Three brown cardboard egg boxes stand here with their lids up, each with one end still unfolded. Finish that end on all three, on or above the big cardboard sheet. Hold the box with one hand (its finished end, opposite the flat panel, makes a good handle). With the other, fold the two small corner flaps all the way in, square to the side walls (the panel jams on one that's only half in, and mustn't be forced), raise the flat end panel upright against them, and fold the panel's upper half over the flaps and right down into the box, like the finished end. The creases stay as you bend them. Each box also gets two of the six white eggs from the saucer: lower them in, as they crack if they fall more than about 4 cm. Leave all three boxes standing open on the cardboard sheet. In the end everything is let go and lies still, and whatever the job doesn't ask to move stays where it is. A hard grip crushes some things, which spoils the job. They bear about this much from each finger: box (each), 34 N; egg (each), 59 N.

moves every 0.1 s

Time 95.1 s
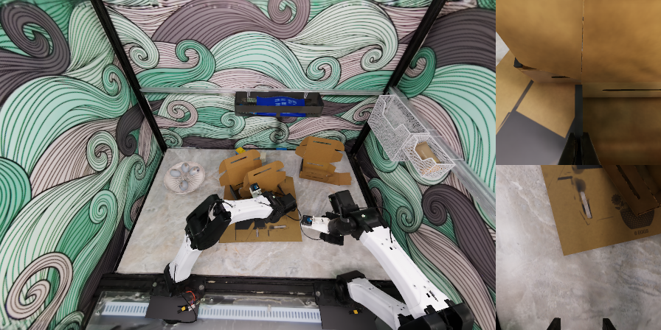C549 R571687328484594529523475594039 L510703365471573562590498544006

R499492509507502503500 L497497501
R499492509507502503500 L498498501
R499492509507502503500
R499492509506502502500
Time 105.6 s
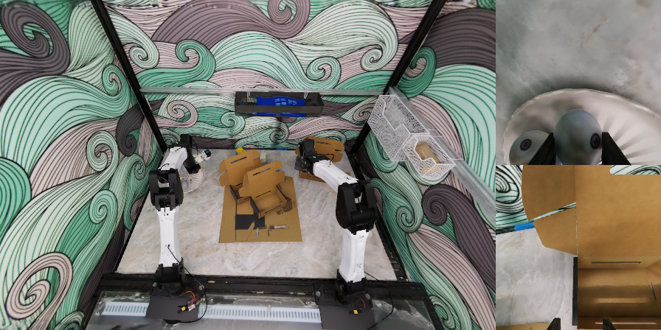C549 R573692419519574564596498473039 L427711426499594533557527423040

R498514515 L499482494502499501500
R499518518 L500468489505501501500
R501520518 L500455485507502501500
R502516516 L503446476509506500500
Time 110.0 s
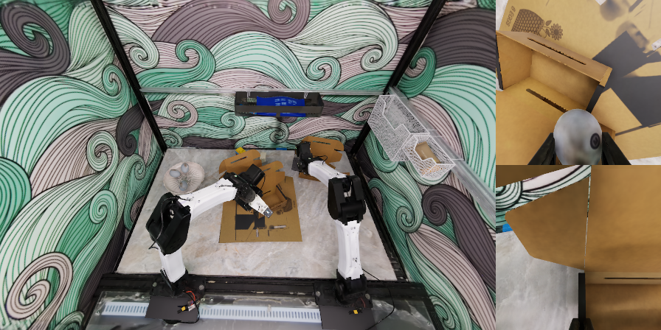C549 R573704428519574565596499474006 L510693366528592528434539436040

L538490518505516497500
L539490518504517497500
L541491519504517497500
L535492514503515497500
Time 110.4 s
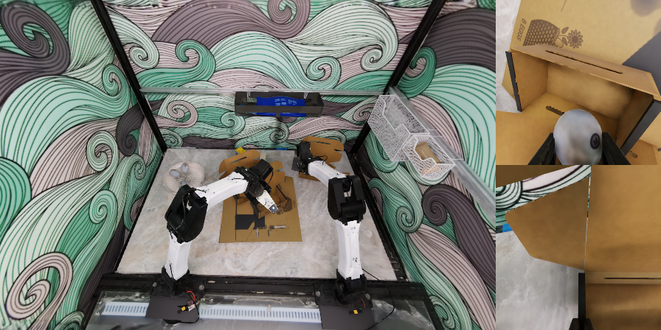C549 R573704428519574565596499474006 L519696373530592525425539447040

L528491508502513498500
L524490505502511498500
L522489504502509497500
L520489502501508497500
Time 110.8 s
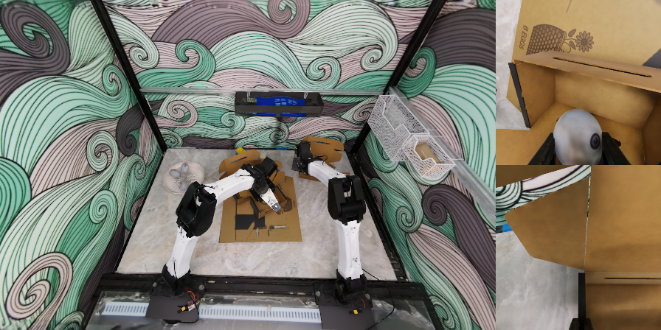C549 R573704428519574565596499474006 L524699377531593521420537453040

L518488501501507497500
L518487501502506497500
L515485499502505496500
L514487498502504496500
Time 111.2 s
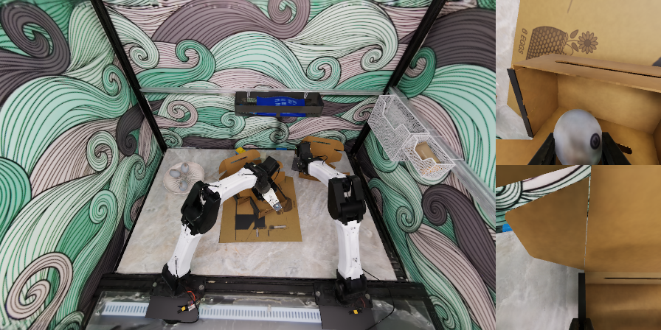C549 R573704428519574565596499474006 L526701378530593519418536456040

L514488498501504497500
L514490499501504497500
L514488499501504496500
L512486497502503496500
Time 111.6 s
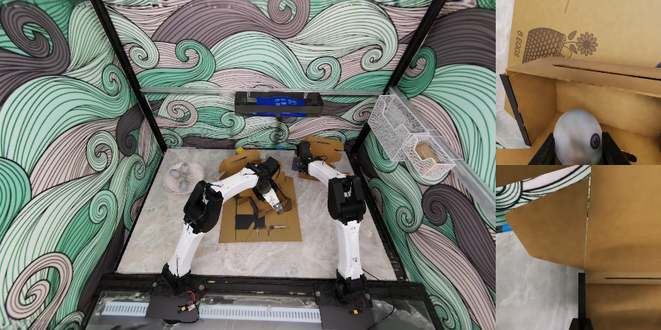C549 R573704428519574565596499474006 L526703378530594518417534457040

L512483497502502496500
L512481498503502495500
L512482498503502495500
L511482497503502495500
L511482498503502495500
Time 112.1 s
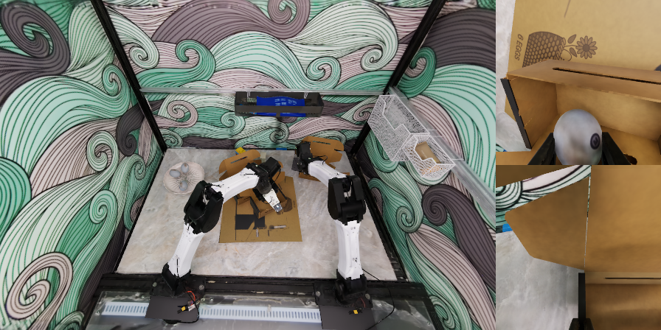C549 R573704428519574565596499474006 L527703378530594517416534457040

L509483499503501496500
L507483502503501496500
L504485503503500497500
L501488503502500498500
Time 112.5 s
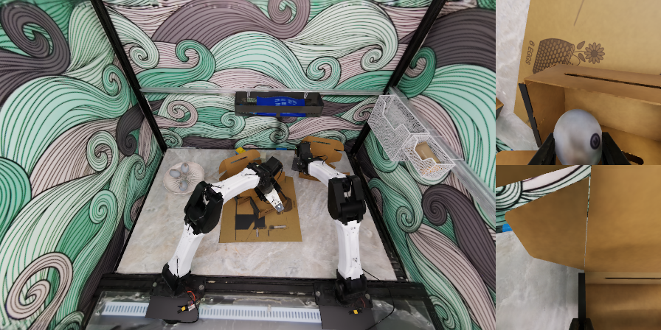C549 R573704428519574565596499474006 L529700377532593518417537459040

L500491502
L500495501
hold
L498502500
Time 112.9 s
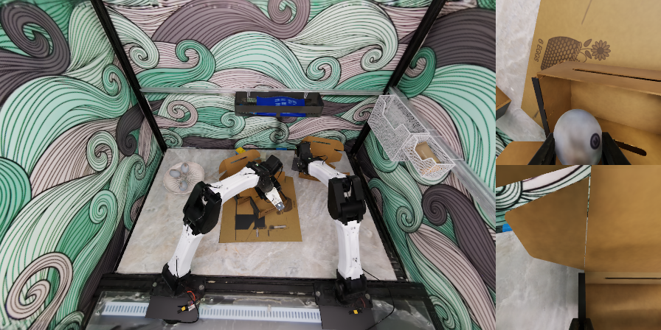C549 R573704428519574564596499474006 L530698378534592519417539460040

L498502500
L498502500
L499502500
L499502499
L499502499
L498503499
L499503499
L499502499
L499502499
L499502500
L499502500
L500502500
R500499499 L500505499
R500496499 L501507499
R500491499 L501516497498500502500
R500486499 L501524497497501503500
R501481496501502500500 L502530496496501504500
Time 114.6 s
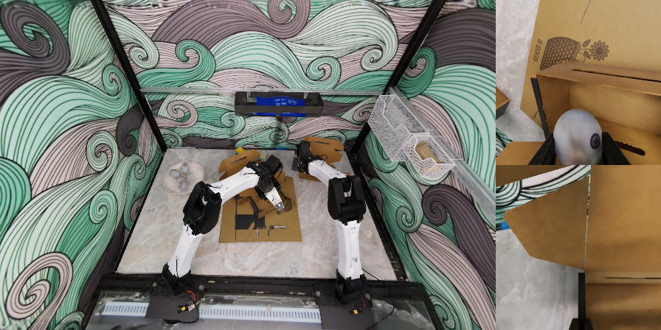C549 R573704427519575563597498474006 L529698378533592519417538459040

R501475494502503500500 L503536496495501505500
R502470488503506500500 L503535496495501505500
R504464482504508500500 L503529497496501504500
R506462476506512500500 L504518498498501502500
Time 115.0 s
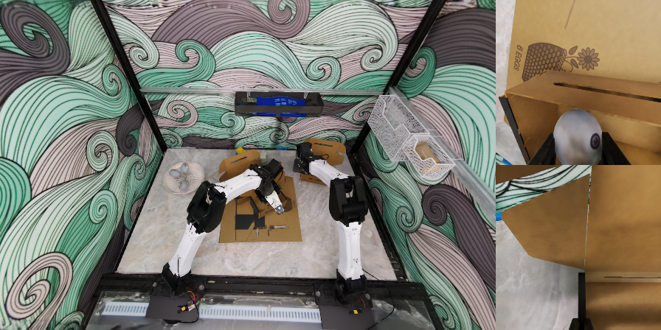C549 R574703421521579557595496470006 L529705377530594515415533458040

R505460474508514499500 L504512499
R504461474510515499500 L504511499499500501514
R504462473512517499500 L504511499499500501511
R506465472512518499500 L503510499499500501506
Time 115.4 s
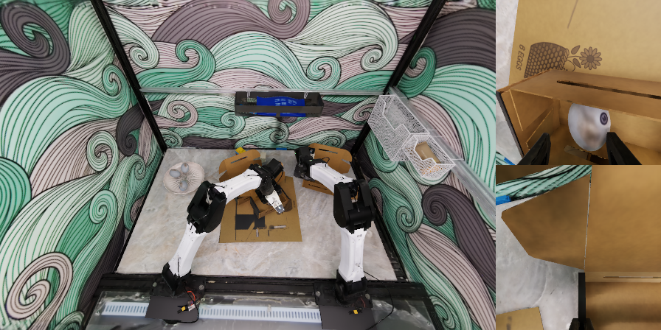C549 R575701409529580552591494459006 L530705377530594515416534459052

R507466472513519499500 L501510497
R507466475513521499500 L498502495499500500500
R507468476513522499500 L496494493500500499500
R507470480513524499500 L492481489503500498500
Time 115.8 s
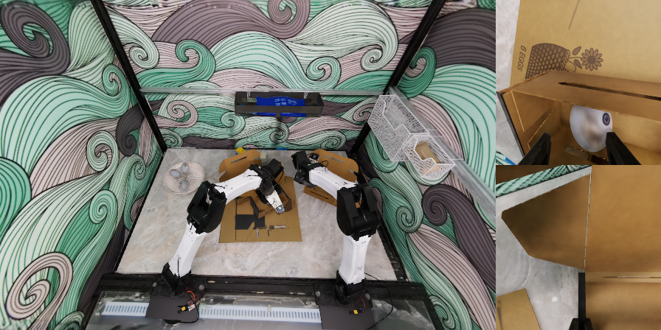C549 R576699398538579547583493444006 L530705376531594515416534459051

R508474480512526498500 L489468485505500496500
R508476483512527498500 L482461482508497495500
R507477485512527498500 L476462482510495495500
R505476493512522498500 L477476486508494498500
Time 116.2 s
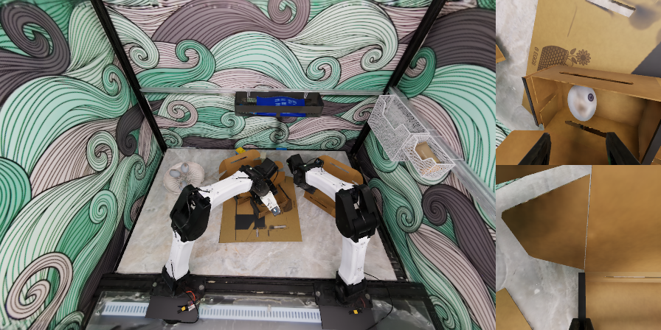C549 R577698391548579539570492429006 L525694371535591521417541461051

R504480496512520498500 L473487489509491499500
R504487494510519497500 L469494489510488500500
R503492492508519496500 L460497484510486501500
R502490496508515496500 L472494492509489500500
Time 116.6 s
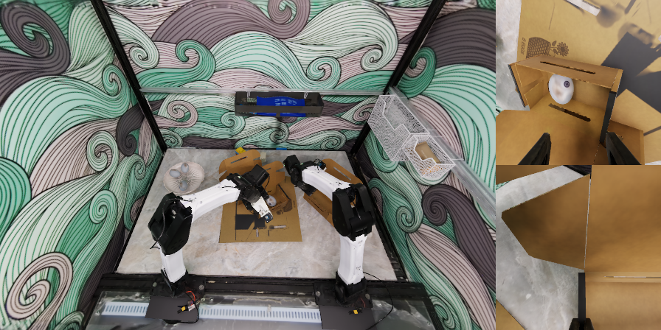C549 R578697387556577531554494416006 L513690364533589531420544458051

R502490495509514497500 L473491495511488498500
R502490492509514497500 L470494494511487498500
R502492490509515496500 L459498487511486500500
R501492494508512496500 L469495492509488500500
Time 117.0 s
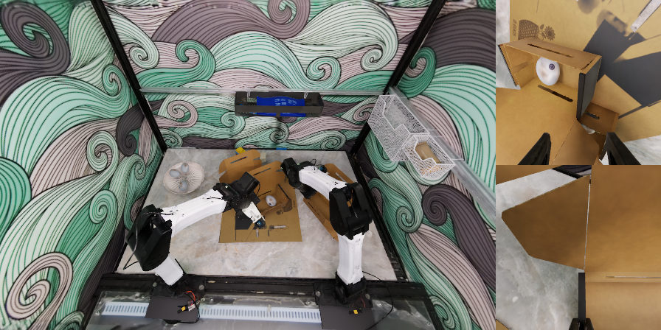C549 R578699382560577523543494410006 L503687359530586542425548456051

R500494493508511496500 L468493499509487499500
R501495491508511496500 L464496503508486499500
R500496490508511496500 L456501501507485500500
R501499489507510496500 L452501509505484500500
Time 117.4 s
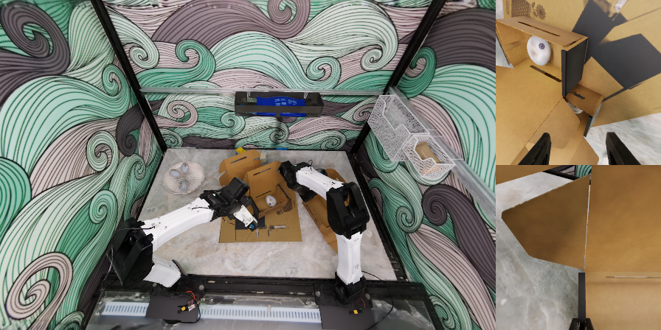C549 R577700378562576518532496405006 L494685358527582550429552453051

R502502489506510496500 L452501518504484499500
R503504488505509496500 L452503522502485500500
R502504491504507496500 L454506523500487500500
R502504493504505496500 L457506523499490500500
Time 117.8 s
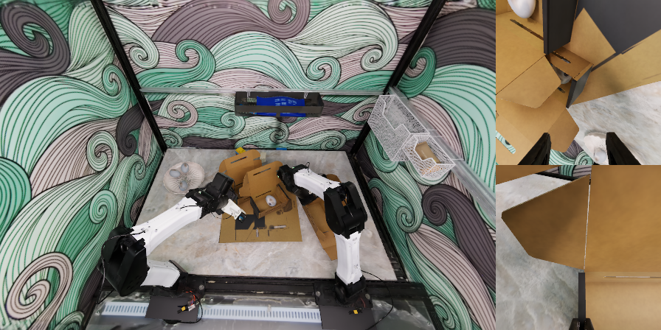C549 R577702374564576514524497403006 L479684365519581555438554443051

R501503495504503496500 L459507522497492500500
R501501497504502496500 L471507516498495500500
R501500500504501497500 L472507517497495500500
R501500502504500497500 L471507520497495500500
